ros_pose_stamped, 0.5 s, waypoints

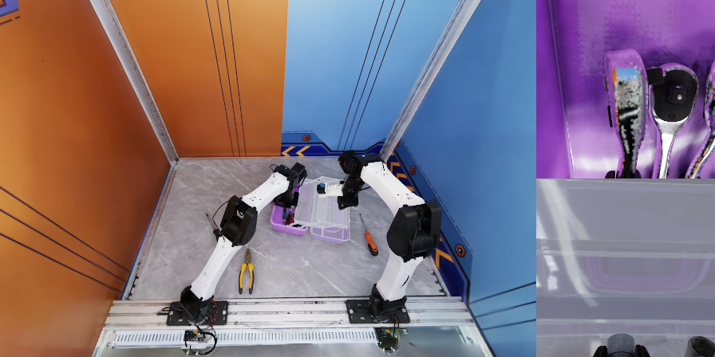R 347 -230 138, 2 5 -100, 97 -22 1, 17. L 405 -15 44, 12 -3 -99, -23 -97 0, 9. Camera -142 63 873, 65 0 -76, -1 -100 -1
right_pose: {position: {x: 0.3466, y: -0.2298, z: 0.1384}, orientation: {x: -0.782, y: -0.623, z: -0.024, w: 0.015}}
right_gripper: {position: 0.0166}
left_pose: {position: {x: 0.4053, y: -0.0146, z: 0.0438}, orientation: {x: 0.991, y: -0.115, z: 0.063, w: 0.008}}
left_gripper: {position: 0.0091}

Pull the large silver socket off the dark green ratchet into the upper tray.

right_pose: {position: {x: 0.3465, y: -0.2298, z: 0.1384}, orientation: {x: -0.782, y: -0.623, z: -0.023, w: 0.014}}
right_gripper: {position: 0.0000}
left_pose: {position: {x: 0.4014, y: -0.0137, z: 0.0384}, orientation: {x: 0.992, y: -0.115, z: 0.051, w: 0.012}}
left_gripper: {position: 0.0000}
